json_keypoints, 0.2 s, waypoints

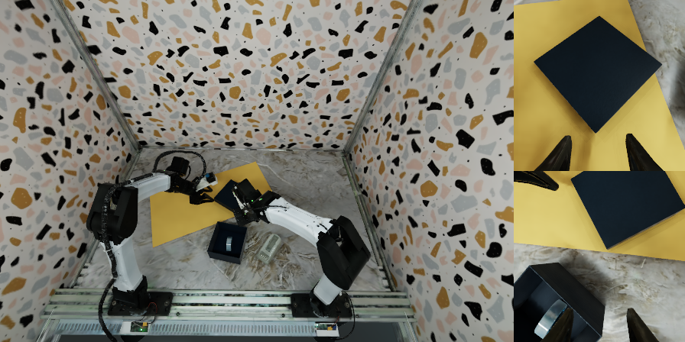R 285 -30 109, 33 30 -89, 50 -86 -10, 49. L 405 119 62, 17 -68 -71, -97 -25 2, 50. Camera -125 -69 879, 63 -1 -77, 0 -100 2
{"right": {"points": [244.7, -66.5, 215.7, 267.4, -0.5, 112.2, 302.0, -59.6, 105.0]}, "left": {"points": [385.2, 200.7, 147.3, 371.3, 110.1, 62.4, 438.7, 127.8, 61.1]}}

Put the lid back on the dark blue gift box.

{"right": {"points": [375.7, -135.7, 169.4, 362.7, -46.7, 82.6, 427.0, -72.4, 74.6]}, "left": {"points": [386.0, 200.4, 148.0, 371.2, 109.9, 63.0, 439.3, 127.7, 61.4]}}
